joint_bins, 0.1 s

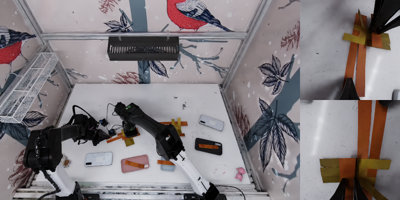R joints 47 148 137 -75 -8 -63, 333 82 27, -7 15 -99, 94 34 -1, 16. L joints 6 105 49 -20 46 55, 330 210 16, 22 -70 -68, -86 -47 20, 0. Camera -103 -53 912, 62 1 -78, 0 -100 -1

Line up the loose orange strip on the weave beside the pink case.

128 129 129 128 128 128 30 128 128 128 128 128 128 0
